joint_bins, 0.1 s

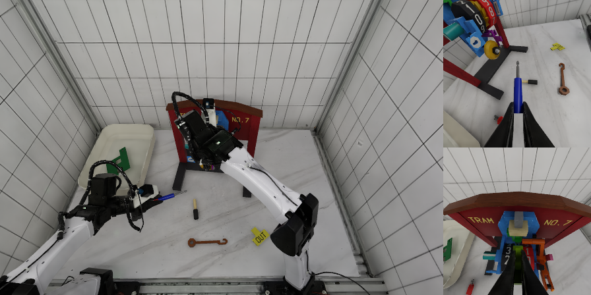R joints 47 109 120 -52 43 31, 416 -29 335, 87 -7 -48, -8 -100 0, 7. L joints -6 62 35 -18 47 51, 259 153 152, 40 -78 -48, -92 -33 -23, 13. Camera -120 -62 880, 64 0 -76, 0 -100 0

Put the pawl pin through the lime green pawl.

128 128 128 128 128 128 0 127 129 135 123 128 132 0
